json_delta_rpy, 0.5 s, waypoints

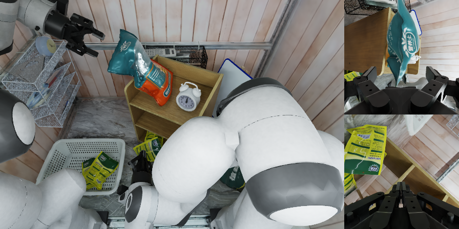R 237 65 185, 97 7 -24, 14 67 73, 1. L 474 193 542, -2 -84 -55, -18 -53 83, 85. Camera -120 -48 890, 63 -2 -78, -2 -100 0

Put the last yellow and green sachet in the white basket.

{"right": {"position": {"x": 13.4, "y": -15.6, "z": -42.8}, "rotation": {"roll": -21.4, "pitch": 0.4, "yaw": 12.0}, "grip": 0.27}, "left": {"position": {"x": 0.1, "y": 0.0, "z": 0.1}}}
